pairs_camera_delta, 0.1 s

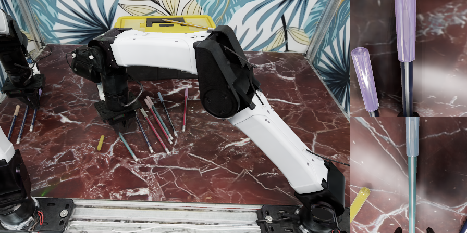R -146 33 662, -6 72 70, 83 -35 43, 20. L -429 -35 750, -3 72 69, 97 -14 18, 6. Camera 534, 3 -71 -70

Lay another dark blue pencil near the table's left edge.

R: position x=+3 y=+13 z=+7 rotation rx=+0.0 ry=+2.0 rz=-1.3 grip=-1 | L: position x=+0 y=-1 z=+1 rotation rx=+0.4 ry=+0.0 rz=-0.1 grip=-6
